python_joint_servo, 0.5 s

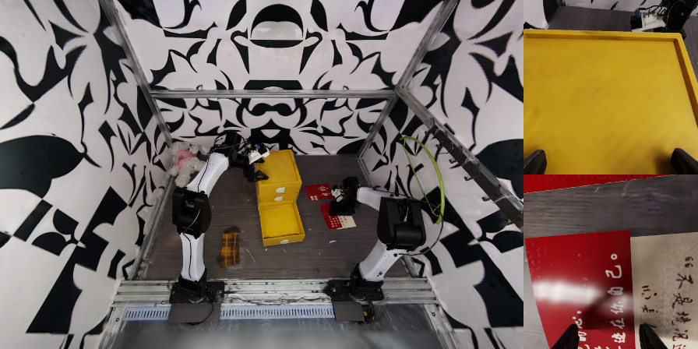R joints -3 103 59 -38 -7 -7, 334 -308 18, 15 12 -98, 6 -99 -11, 42. L joints -15 117 111 -50 50 50, 438 49 235, 13 -83 -55, -99 -15 0, 89. Camera -127 76 894, 63 -2 -78, -1 -100 2
right.servo_j([-0.061, 1.791, 1.031, -0.659, -0.128, -0.122])
right.gripper.move(0.042)
left.servo_j([-0.268, 2.046, 1.929, -0.873, 0.872, 0.878])
left.gripper.move(0.089)

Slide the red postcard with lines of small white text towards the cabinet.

right.servo_j([-0.014, 1.779, 1.018, -0.657, -0.131, -0.067])
left.servo_j([-0.266, 2.063, 1.924, -0.903, 0.838, 0.897])
left.gripper.move(0.090)
